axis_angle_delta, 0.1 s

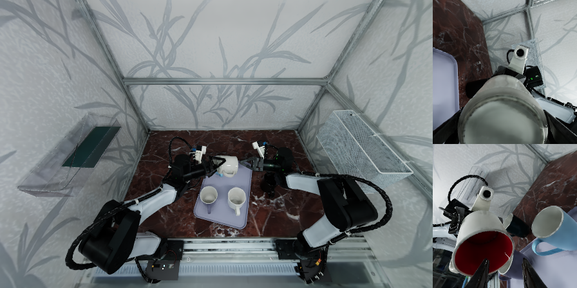R 333 -70 195, 15 99 -5, 56 -13 -82, 36. L 309 40 220, 39 -91 -12, -20 -21 96, 83. Camera -49 60 799, 64 0 -77, 0 -100 0

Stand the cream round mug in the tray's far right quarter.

right position: 0.1 -0.7 1.9; rotation: 0.89 -0.30 0.35 4.6; gripper: 3.6
left position: 0.0 -1.0 2.4; rotation: -0.90 -0.35 -0.26 8.0; gripper: 4.2
